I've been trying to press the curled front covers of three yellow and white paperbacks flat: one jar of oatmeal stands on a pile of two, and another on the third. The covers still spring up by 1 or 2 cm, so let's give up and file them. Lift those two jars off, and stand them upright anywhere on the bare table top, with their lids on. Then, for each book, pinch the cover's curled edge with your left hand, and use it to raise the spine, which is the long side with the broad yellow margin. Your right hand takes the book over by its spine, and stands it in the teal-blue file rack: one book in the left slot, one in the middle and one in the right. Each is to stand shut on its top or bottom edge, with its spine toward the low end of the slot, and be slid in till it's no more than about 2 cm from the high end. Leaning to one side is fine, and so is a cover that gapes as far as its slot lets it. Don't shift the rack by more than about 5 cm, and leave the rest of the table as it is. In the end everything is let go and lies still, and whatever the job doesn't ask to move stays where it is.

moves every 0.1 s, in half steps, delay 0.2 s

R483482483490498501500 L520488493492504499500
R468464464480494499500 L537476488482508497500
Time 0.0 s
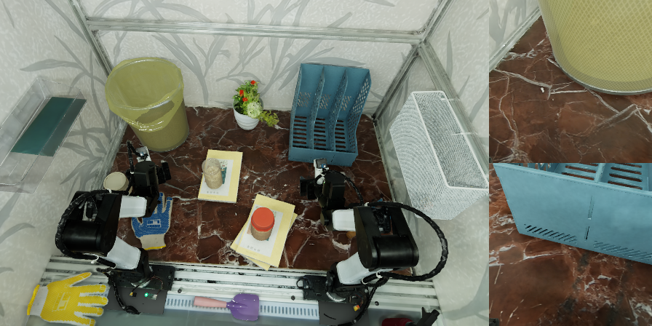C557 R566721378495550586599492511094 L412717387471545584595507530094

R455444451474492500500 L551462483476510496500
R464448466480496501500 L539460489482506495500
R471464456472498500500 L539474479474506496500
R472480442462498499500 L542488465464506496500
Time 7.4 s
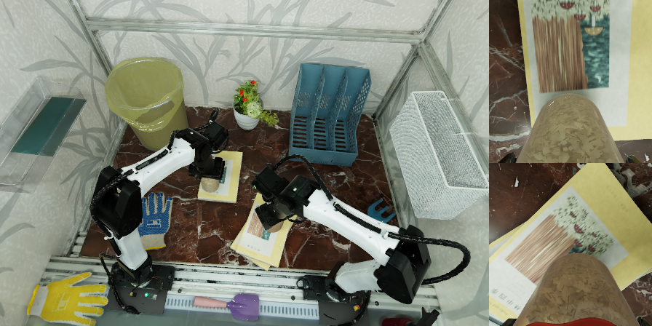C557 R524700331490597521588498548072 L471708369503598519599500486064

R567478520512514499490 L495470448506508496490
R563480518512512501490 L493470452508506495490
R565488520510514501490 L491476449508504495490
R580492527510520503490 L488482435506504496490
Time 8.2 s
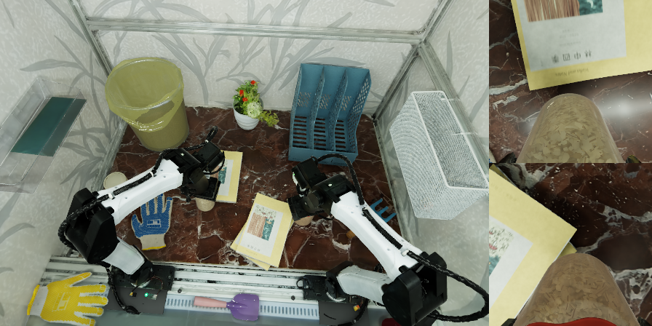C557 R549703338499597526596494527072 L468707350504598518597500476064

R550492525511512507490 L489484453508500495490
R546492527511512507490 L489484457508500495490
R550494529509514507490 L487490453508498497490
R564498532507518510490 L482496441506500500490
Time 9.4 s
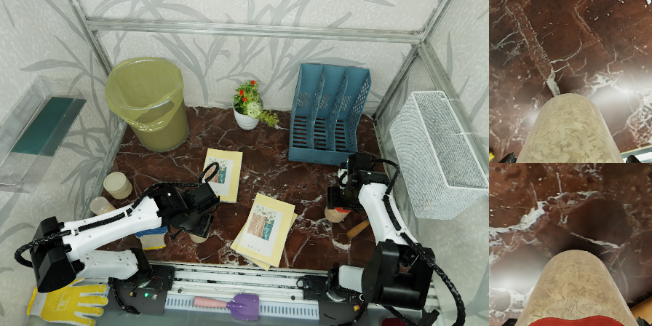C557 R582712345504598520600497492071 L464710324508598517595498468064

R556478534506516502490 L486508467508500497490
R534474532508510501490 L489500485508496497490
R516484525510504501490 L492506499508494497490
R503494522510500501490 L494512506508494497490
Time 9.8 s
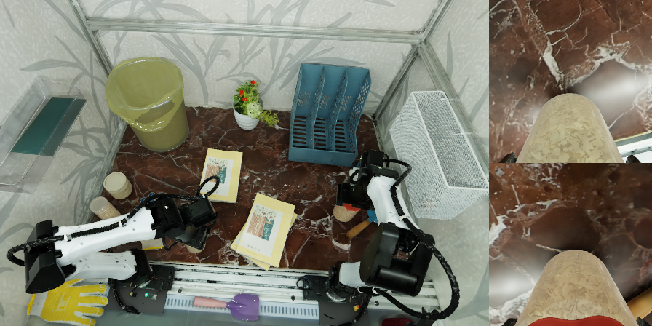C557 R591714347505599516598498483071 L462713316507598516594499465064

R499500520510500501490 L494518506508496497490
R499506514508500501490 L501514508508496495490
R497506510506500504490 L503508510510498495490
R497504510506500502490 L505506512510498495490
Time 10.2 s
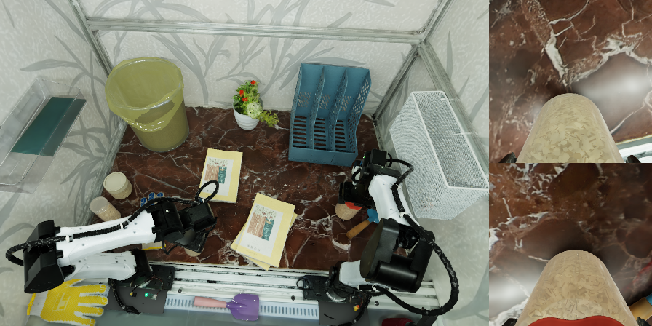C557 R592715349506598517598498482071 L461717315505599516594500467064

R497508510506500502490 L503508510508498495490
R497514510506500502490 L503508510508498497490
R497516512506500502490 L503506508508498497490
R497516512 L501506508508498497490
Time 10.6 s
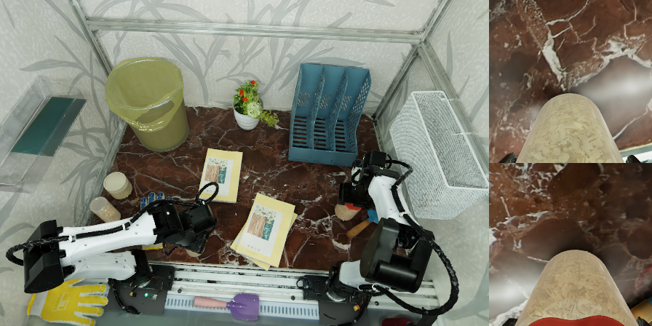C557 R592716349505598518598498482071 L461719316506598517594500467064

R497516512 L499506508506498498490
R497516512 L498504506506498500490
R497516512 L498504506506498500490
R497516512 L500504506506498500490
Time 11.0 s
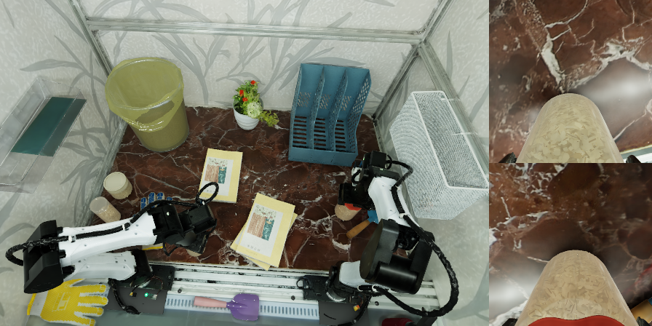C557 R592716349506598518598498482071 L461719316507598517594499467064

R497516512 L498504506506498500490
R497516512 L498504504
R497516512 L496504504
R497516512 L496504504
R497516512 L496504502
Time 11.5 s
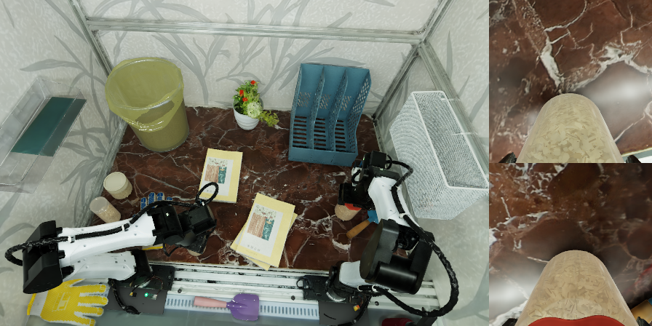C557 R592716349506598518598498482071 L462719316508598519594499467064

R497516512 L496504502
R497516512 L496504500
R497516512 L494504502
R497516512504500502509 L494504500500498502508
R497516512 L494504500
R497516512 L494504500
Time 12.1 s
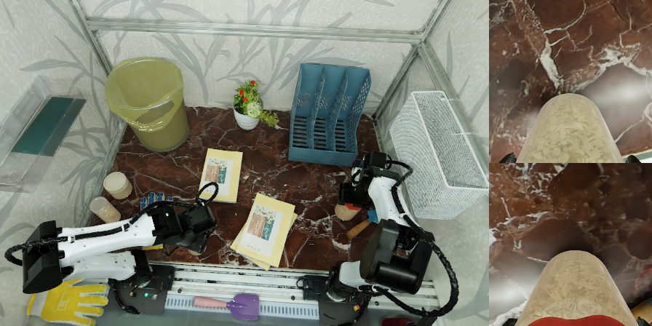C557 R592716349506598518598498482071 L462719316508598520594498467064

R497516508 L496504500
R496514506 L496504500
R496514506500500504523 L496504500500500502530
R496514504500500504523 L496504498500500502530
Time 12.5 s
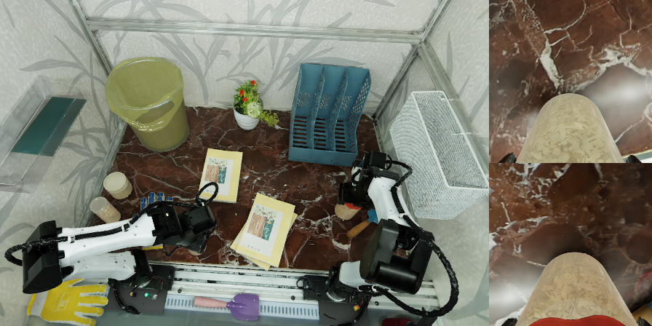C557 R592716349506598520598498482071 L462719316508598520594498467064

R494506504500500504513 L496498500500500502518
R496492506 L500492500
R496492506 L500492500
R498492506 L502492500
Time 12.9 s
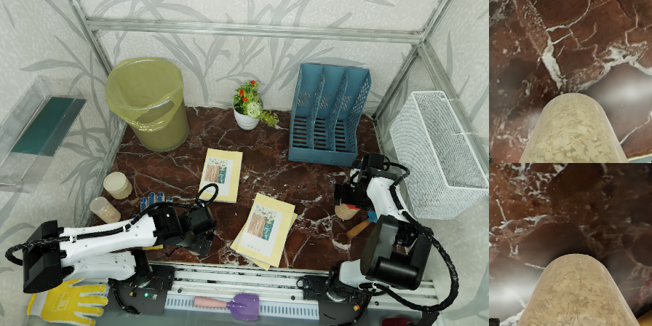C557 R592719349505598518598498482094 L461721316507598520595499467093

R496450496 L499448492
R495406486 L495404482
R494368476 L495370478
R494350464 L484362477498500498500
R491400456 L488398499490498497491
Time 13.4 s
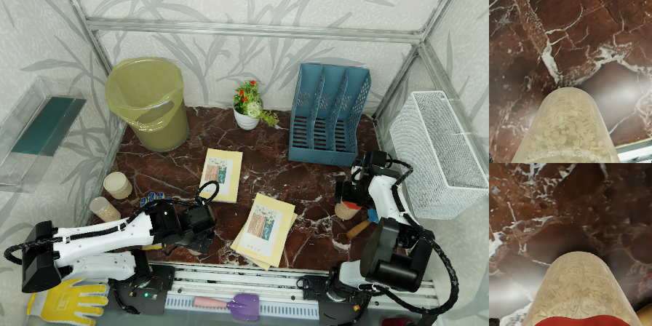C557 R592712350504598521598500482094 L463712316510597521594498467093

R491454453488500503500 L497430520483498491491
R491494456484500503500 L510456529479500487495
R494500468488500501500 L534472534477506480491
R497496478492500501500 L559478536476512470491
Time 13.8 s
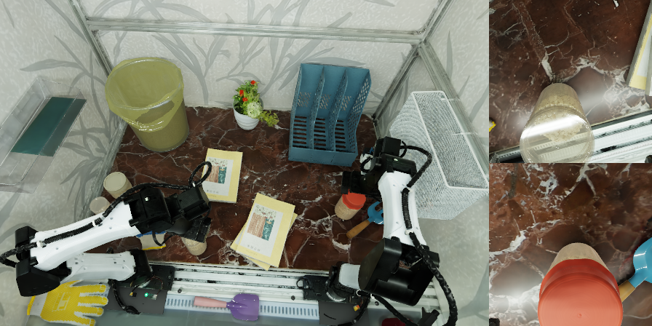C557 R592697349505597524598500482094 L464694319515597521595491472085

R499496482494500498500 L558484530480514469495
R499494486 L572492533481514461491
R501492492 L581498537481514455491
R502492496 L574498533485512459495
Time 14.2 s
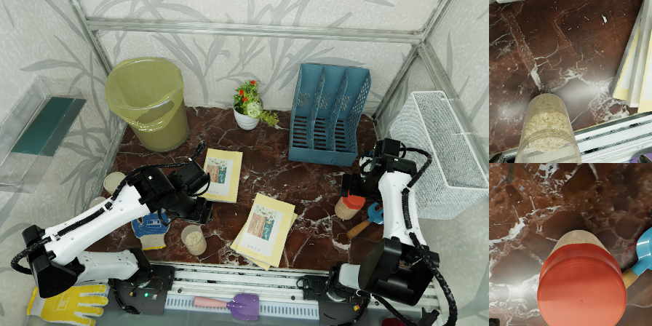C557 R591697346503598520598500481094 L468693326523597510595480475075

R504492500 L578508533485512457491
R504494504 L584516532485514453491
R504496504 L570518527485512459495
R502498504 L570534523483512457491
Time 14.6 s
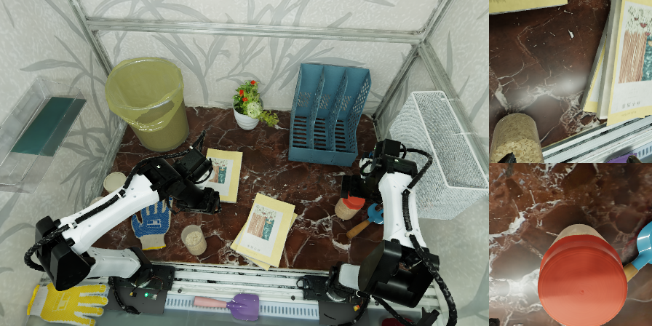C557 R591697345503598520598500481094 L477695332538593502590464477062

L571540519483512453491
L563532514487510459495
L563538512485510455492
L567538512485510449492
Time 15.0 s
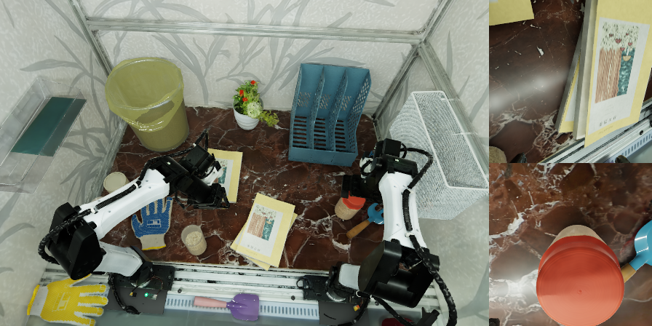C557 R591697345504598520598500481094 L484702336551586493584449480052

L555530508487508455495
L550532503487508457492
L548520499489508455492
L544522497489508455495
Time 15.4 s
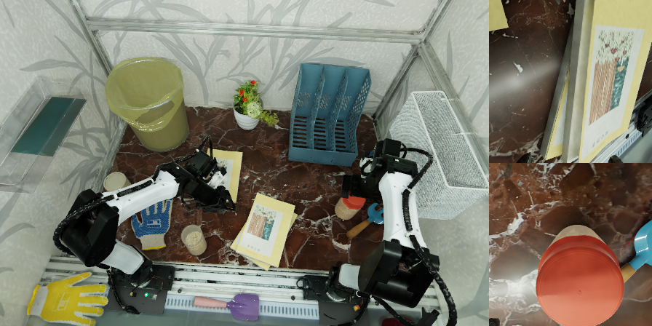C557 R591697345504598520598500481094 L490712337563577486575436484042

L534514496490508465500
L530506494492508466492
L526498492494508468492
L519504489492506470500
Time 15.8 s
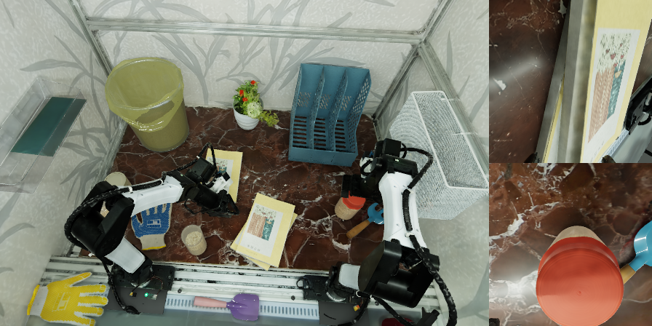C557 R591697345504598520598500481094 L494718337572567481566426488034

L515506487492506474500
L515502487492506474500
L513500489492506474500
L513502489492506476500
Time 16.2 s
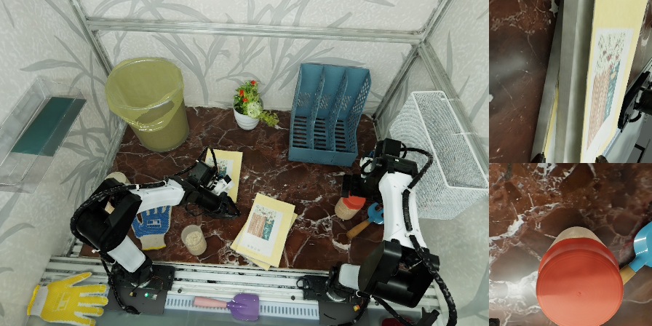C557 R591697346504598520598500481094 L496720336577560479559420490029

L511502489493506478500
L509496489495506480500
L507490491497506484500
L505486492497506486500
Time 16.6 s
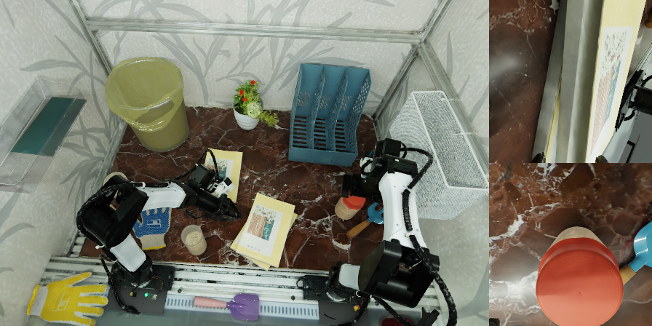C557 R591697346504598520598500481094 L497723335580555477555417492029

L505488492497506488500
L503490492497506488500
L503490492497506488500
L501492492497506490500
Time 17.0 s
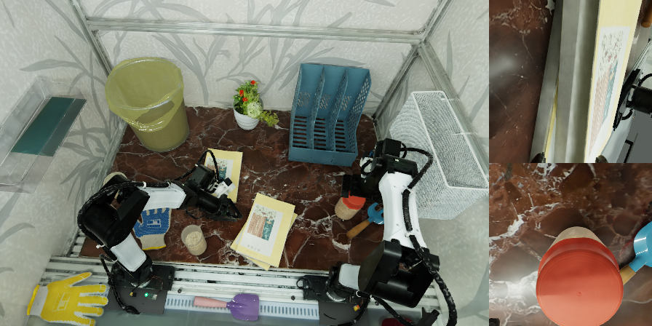C557 R591697346504598520598500481094 L497722335581554477553416491029

L501496492498504494500
L502498494
hold
hold
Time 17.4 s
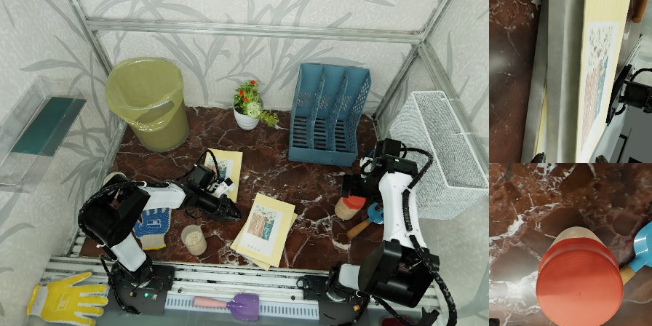C557 R591697346504598520598500481094 L497721334583550475549413492029

hold
hold
R490488495500500506500 L522508493
R479474491501498512500 L545514483
R471466486501498518500 L541512487
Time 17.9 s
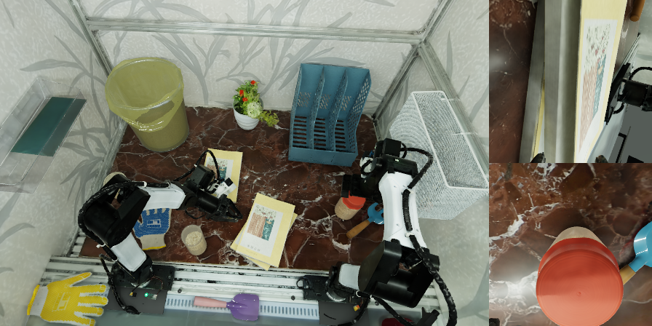C557 R591696346504598520598500481094 L498721334583549474549413492029

R463462482501498522500 L526508498
R457468479500498524495 L509500513502492502500
R452474477498500526495 L503500518502490502500
R450478477498500528495 L501502514502492504500
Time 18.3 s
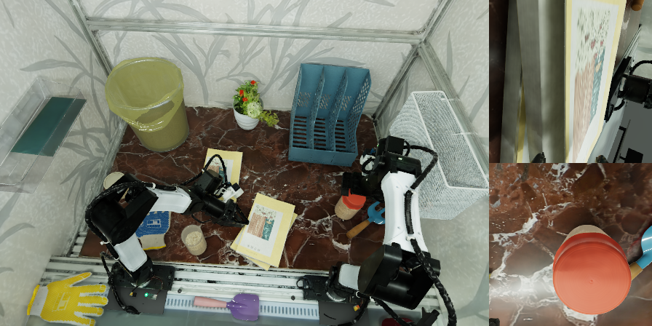C557 R588692345499597522598505483093 L503722330583548471548413491029

R448480477498500528500 L501504512502492504500
R449484479498500528500 L499504510502494504500
R447486481500500530500 L498502506
R447490481500500530500
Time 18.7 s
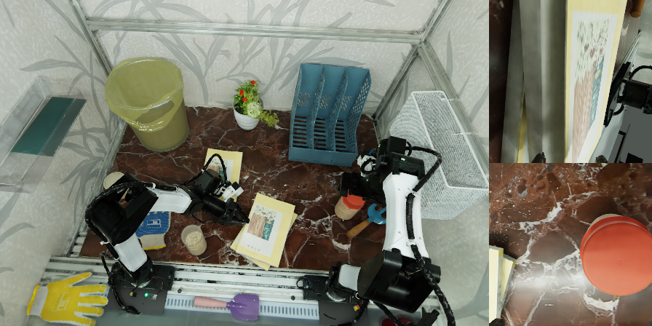C557 R583689343489597522597515483087 L503723331583549473548413492029

R445494482498500530500
R443502480496500532494 L506496502
R438510478494498534494 L514496501500498498500
R438516478494498534495 L520494499
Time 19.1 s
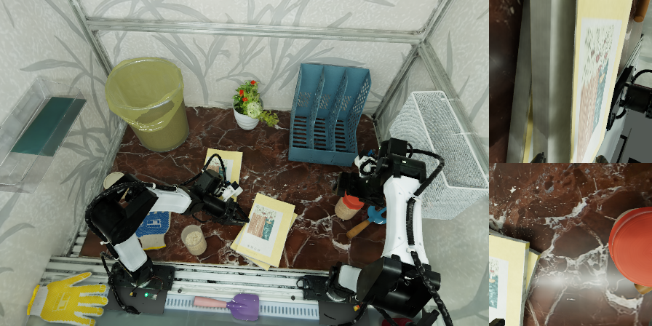C557 R578687341479594525595526484086 L503723332583550475550414492029

R437514480494498534500 L524496494
R439514484496498534500 L527494490
R441514488496498534500 L531494488
R443516490498498534500 L537490486
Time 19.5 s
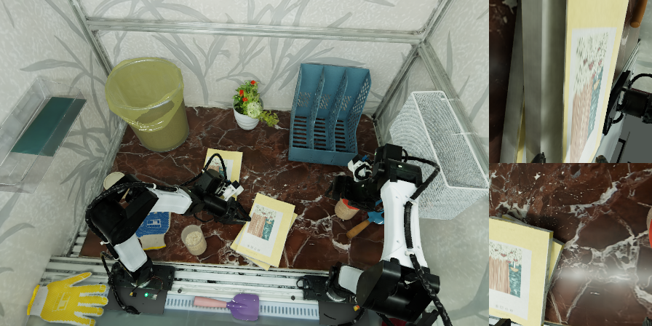C557 R571689339466591523591538484080 L505723333584549477549413493029

R443518492498498536500 L541484485500504500500
R443518494500498536494 L534484492502504498472
R444518496500498536494 L524486502502502498472
R444518498501498538495 L514492505502500498489
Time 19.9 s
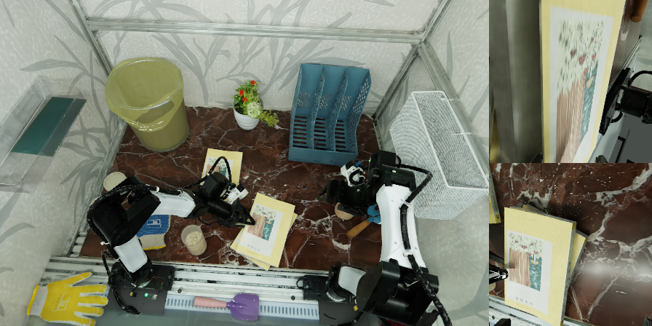C557 R564692337454586522585549484079 L509722329583550475550414493020

R446516500501498538500 L512496503
R450516499501498538500 L510496503
R450516499501498538500 L510496503
R452518501499498540495 L513468507507502486499
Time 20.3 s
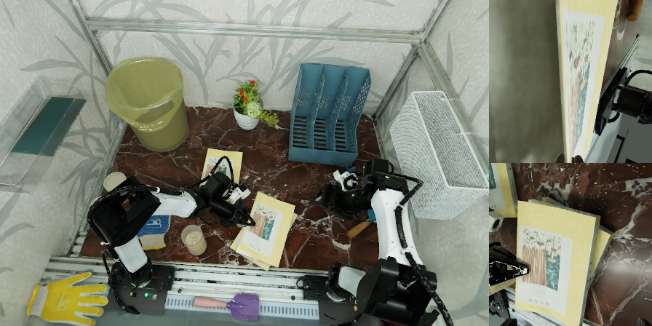C557 R558696336442579521577561484073 L510721329583550475550413493002

R454518501499498540500 L515440511512504471499
R464512502498498532500 L513440511512504471499
R468510502498498530500 L503432512508506469499
R470508502498498528500 L489430515504504472499
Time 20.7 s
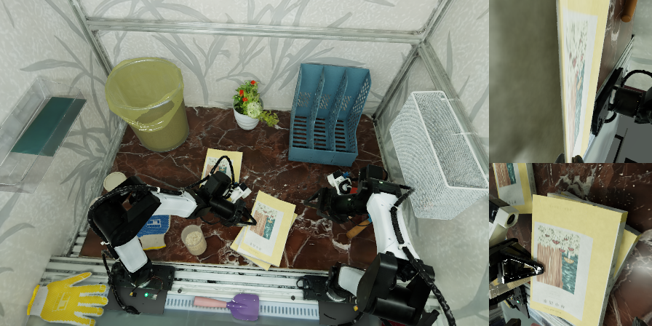C557 R553700336431570521568572484068 L511719330585547475546412492002

R472512498496498528500 L481428515502504474499
R476508498496500524500 L483438509501504478499
R478506497498500524500 L480450499499506478499
R480504497497500522500 L478460495496508476499
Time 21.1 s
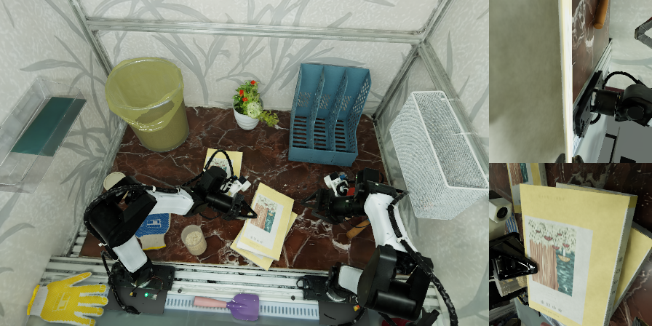C557 R551702337425563521561578485068 L511713333589539477537408490002

R482506497495500522500 L476464494498510474499
R482506497495498520500 L478462493500510474499
R484506495495498520500 L481462491500512474499
R484504495495498518500 L481466489500512474499
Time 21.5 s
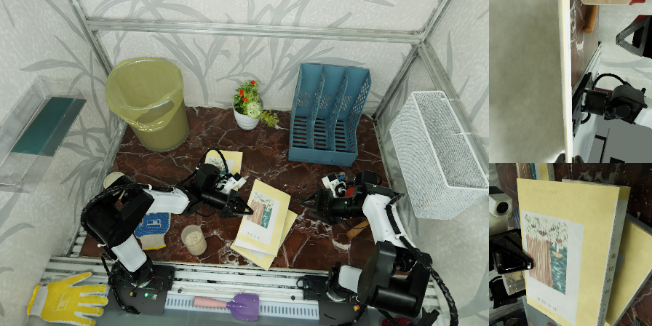C557 R549703337422558522557581486068 L508711336592533477533406494002

R484504493495498518500 L481468491500512476499
R486502493495498516500 L485474489503512480499
R487502493495498514500 L489476487503512484499
R489502493497500512500 L493478486505510486499
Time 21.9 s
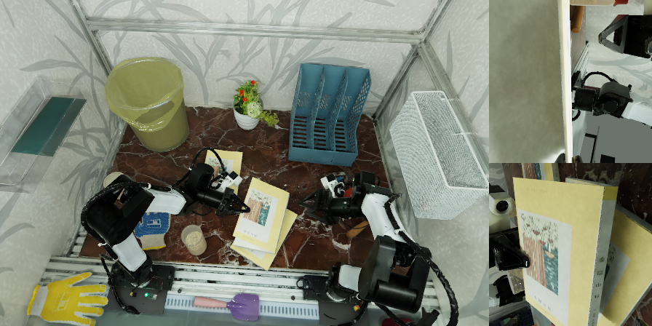C557 R548704338419555521553583486068 L505709337594526477526404496002

R489500493497498512500 L495480486505510488499
R489500491497500512500 L495480486505510488499
R491500493497498508500 L495480486505510488499
R494500494496500506500 L497484486503510490499
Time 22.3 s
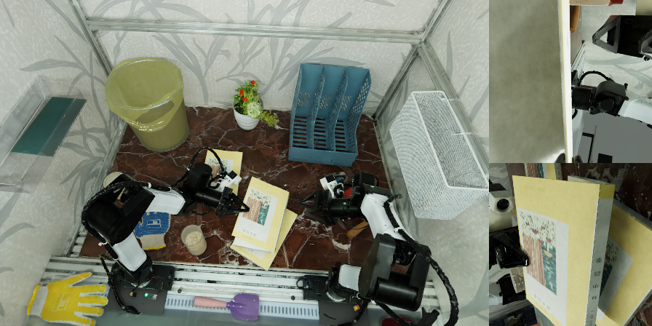C557 R547704338418553521551585486068 L505708337594524476524403496002

R496500498 L497486488503508492499
L499492492502506496499
L498496494
hold
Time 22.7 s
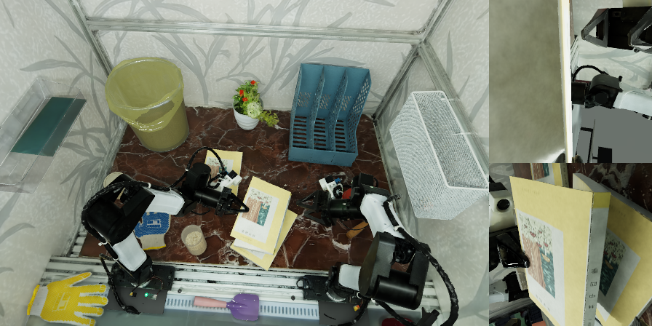C557 R546704337416551520548586485068 L504706335594520473519402493002

hold
hold
hold
R476516508500500502500
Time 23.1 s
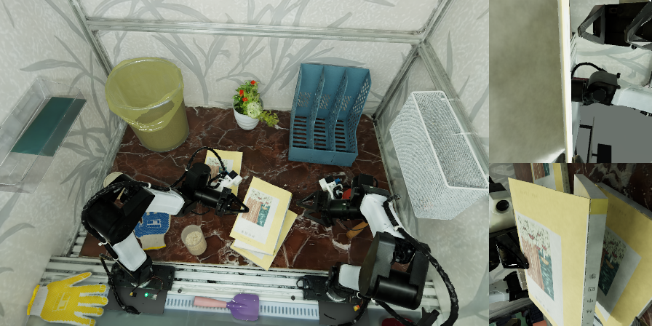C557 R546704337416550520548586485068 L504706335594520472518402493002

R451530513502500506500
R449528515503500508500
R446522532509504509500
R443518548515508509500
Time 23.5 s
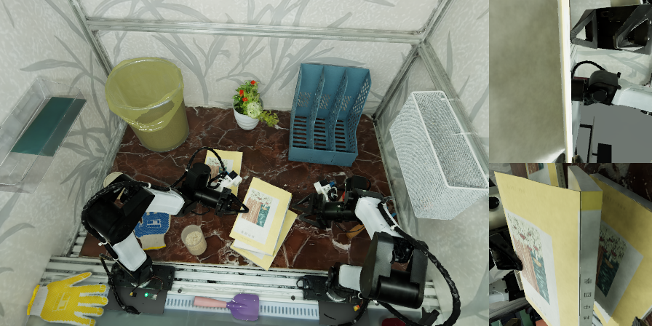C557 R542709335415550517547586481068 L504706335594520472519402493002

R447514544517506509500
R453506547516508507500
R458502555516510503500
R471504544516508501480 L502514502494498504499
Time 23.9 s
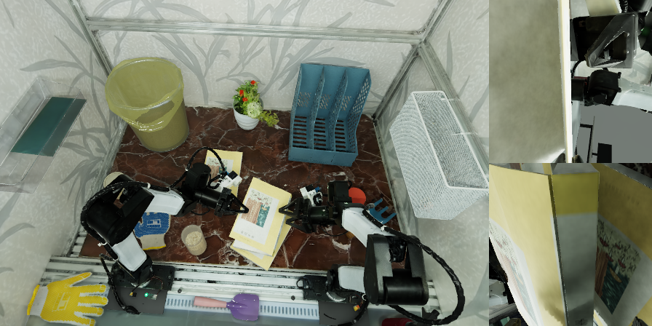C557 R533715336413546516543588480068 L504706335594520472519402493002

R488506537514508497480 L502528504490498507499
R504504532514508497473 L504542504487498511499
R510508525512508495483 L506552504483500513499
R509512519510506495474 L506560504481500513499
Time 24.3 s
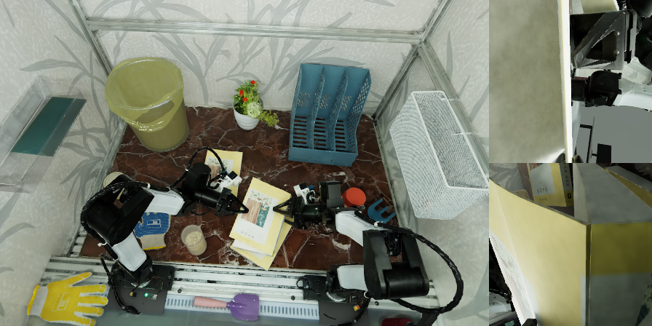C557 R528716339411543518540590482044 L504707335594521472520402494002

R509508517512504497482 L508558503481502513499
R505500520512502497476 L510542505487502511499
R507504518510504495483 L512516505
R507502518508504493484 L510510505
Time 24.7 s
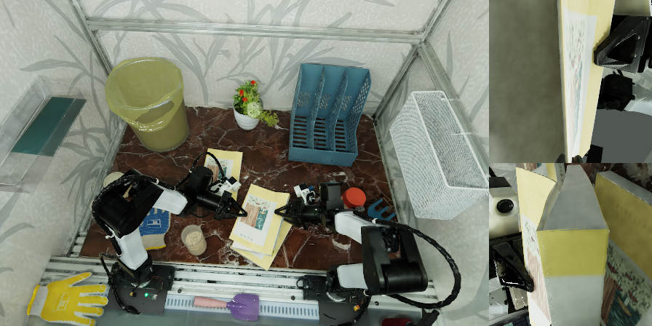C557 R528718339411543518540590482017 L503715335592524471527404504002

R507502518510504493484 L510510505
R507500518510504493484 L510510505
R507500518510504493490 L510510505502500500520
R505500516508504493490 L508510503502500500520
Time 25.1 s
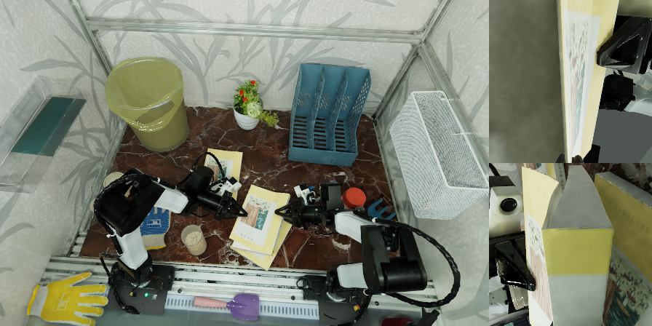C557 R528718339411543518540590482017 L503715335592525470527404505002

R505500516508504495490 L508506503502500500514
R505500516508502495490 L502504504
R503500514508502495490 L500504504
R503500514508502495490 L498504502
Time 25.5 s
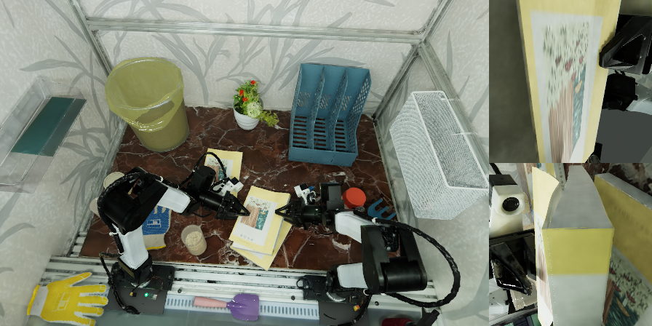C557 R528718339411543519540590482017 L505716335592524469527404503020

R503500512508502495490 L476498508
R503500512506502496490 L457490515
R503500510506502496490 L439482518496500502508
R503500510504502496490 L431468517498502500508
